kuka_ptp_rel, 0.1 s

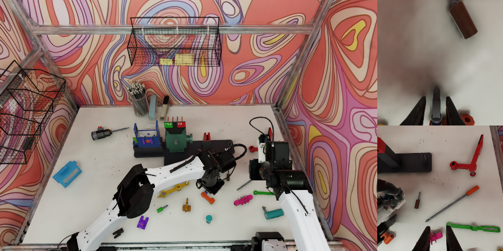R joints 0 52 50 -49 1 0, 257 -309 183, 62 -1 -78, -2 -100 0, 20. L joints -62 142 125 -64 -3 -17, 252 -146 21, 12 -11 -99, -70 -71 -1, 26. Camera -129 -56 880, 64 0 -77, -1 -100 0

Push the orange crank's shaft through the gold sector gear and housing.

R: GRIP(21.0)
L: PTP_REL {A1 -0.01, A2 0.05, A3 0.06, A4 -0.04, A5 0.00, A6 -0.01}
L: GRIP(25.3)
